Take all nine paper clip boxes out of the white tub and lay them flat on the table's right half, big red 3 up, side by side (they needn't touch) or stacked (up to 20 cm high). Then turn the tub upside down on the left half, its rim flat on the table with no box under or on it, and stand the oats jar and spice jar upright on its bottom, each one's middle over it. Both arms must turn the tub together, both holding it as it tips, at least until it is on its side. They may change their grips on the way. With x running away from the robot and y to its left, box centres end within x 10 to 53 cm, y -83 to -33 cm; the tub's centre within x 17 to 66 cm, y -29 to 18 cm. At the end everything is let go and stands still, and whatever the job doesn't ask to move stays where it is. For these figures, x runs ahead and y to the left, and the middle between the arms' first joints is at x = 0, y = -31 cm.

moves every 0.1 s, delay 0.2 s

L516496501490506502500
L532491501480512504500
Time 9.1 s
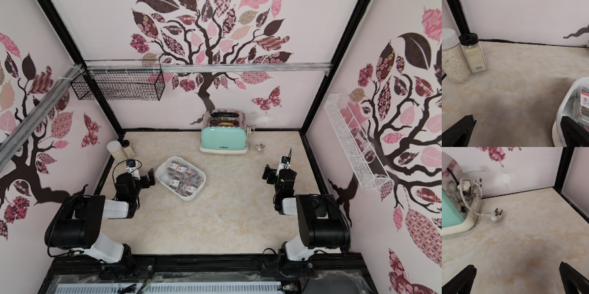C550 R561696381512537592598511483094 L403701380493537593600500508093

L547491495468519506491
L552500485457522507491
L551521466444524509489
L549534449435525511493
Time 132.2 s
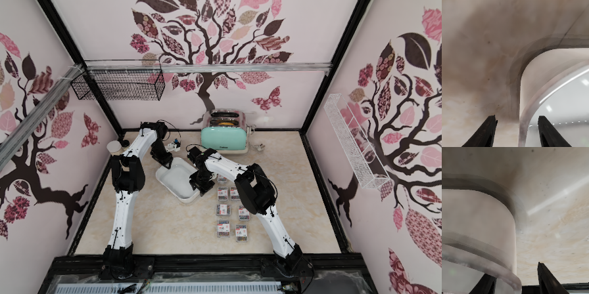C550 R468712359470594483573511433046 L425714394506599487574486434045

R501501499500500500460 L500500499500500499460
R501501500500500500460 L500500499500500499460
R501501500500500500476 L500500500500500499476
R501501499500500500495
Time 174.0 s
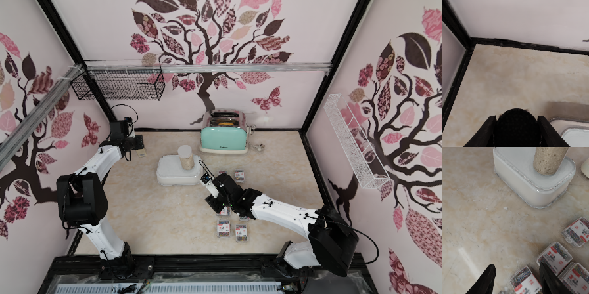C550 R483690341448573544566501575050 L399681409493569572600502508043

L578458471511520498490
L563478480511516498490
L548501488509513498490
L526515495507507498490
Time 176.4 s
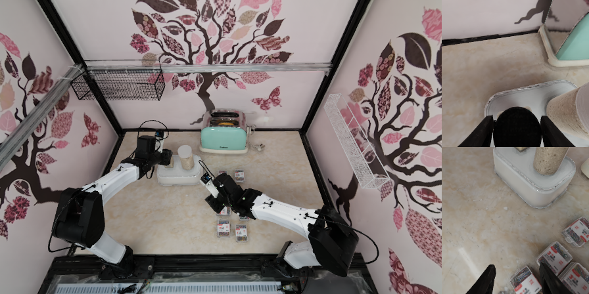C550 R483690341448573544566501575050 L433686393516566573597501478059

L501493502
L501493502
L498482487499500500500
L494470472497500500500
L491449458
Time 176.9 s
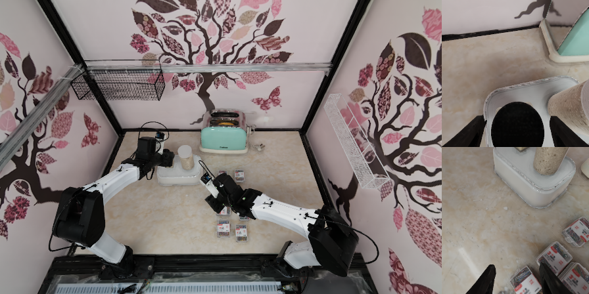C550 R483690341448573544566501575050 L433687392516568572597501478069

L490432452
L493435464504500499500
L496448476504500499500
L498475487
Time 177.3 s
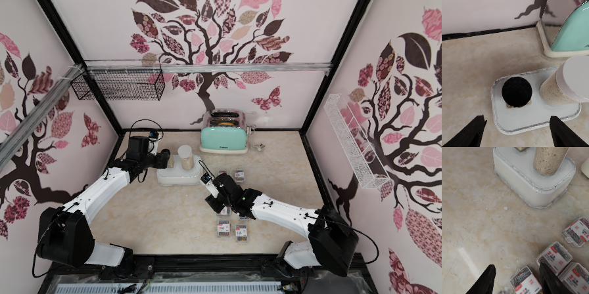C550 R483690341448573544566501575050 L430673382516568572597501478069

L498493492
L499497495
L499494497
L500492499
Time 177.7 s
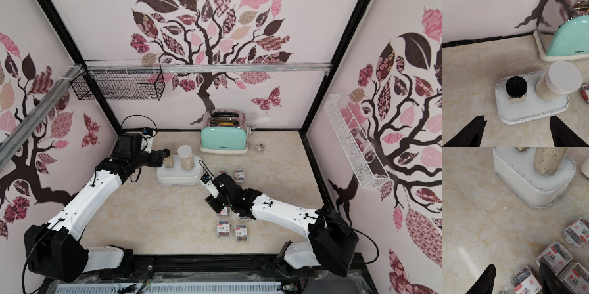C550 R483690341448573544566501575050 L430665378516567572597501478069

L500491500
L500491500
L500491500
L500492500
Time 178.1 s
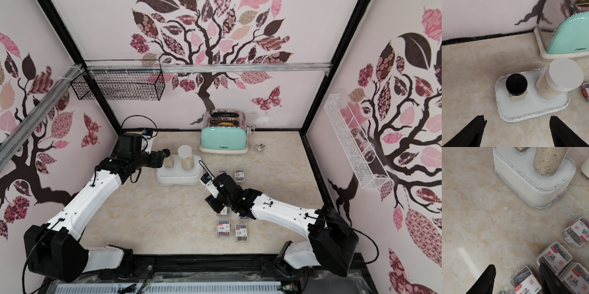C550 R483690341448573544566501575050 L429666377516568572597501478069

L500494500
L500497500
hold
hold
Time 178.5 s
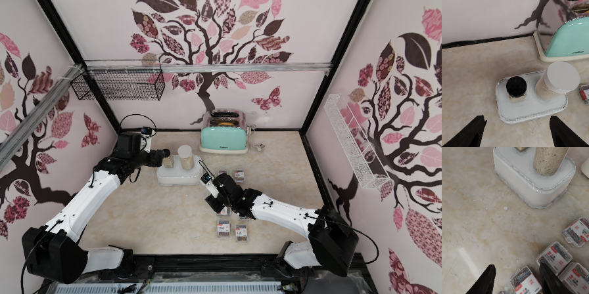C550 R483690341448573544566501575050 L429663377516566573597501478069

hold
hold
hold
hold
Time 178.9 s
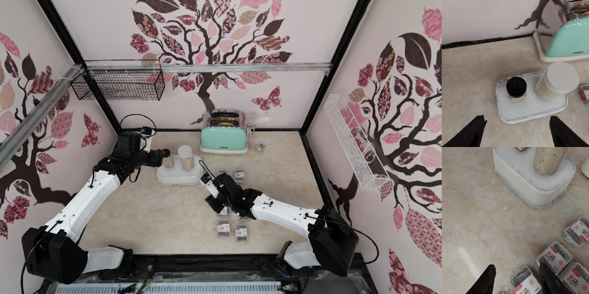C550 R483690341448573544566501575050 L429663377516566573597501478069

hold
hold
hold
hold
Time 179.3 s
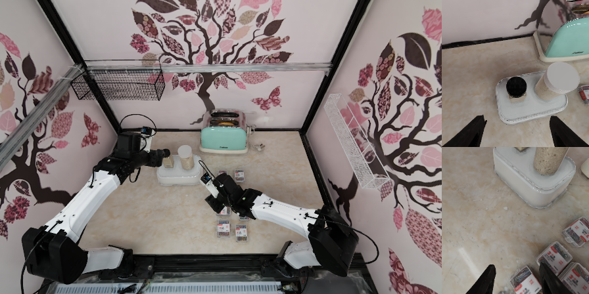C550 R483690341448573544566501575050 L429663377516566573597501478069

hold
hold
hold
hold
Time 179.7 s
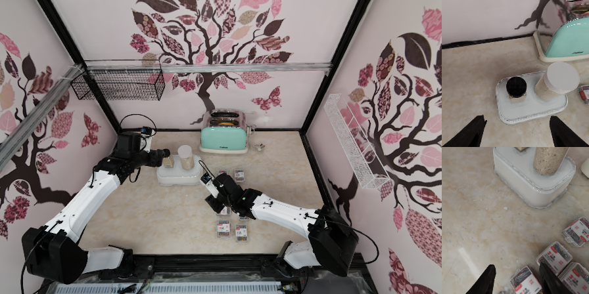C550 R483690341448573544566501575050 L429663377516566573597501478069

done
